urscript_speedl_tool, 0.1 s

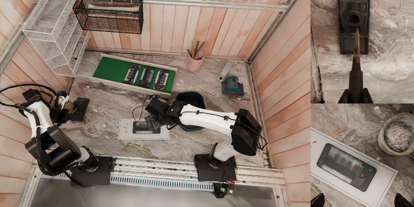R 12 830 342, -25 92 30, 89 10 44, 92. L -442 826 349, 6 97 24, 99 -3 -12, 19. Camera 942, 0 89 46, 100 0 0

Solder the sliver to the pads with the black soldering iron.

speedl(in_tool([-0.038, 0.140, -0.061, 0.15, 0.27, -0.33]), a=5) # right
rq_move(0) # right
speedl(in_tool([-0.041, 0.007, -0.109, 0.03, -0.02, -0.20]), a=5) # left
rq_move(255) # left
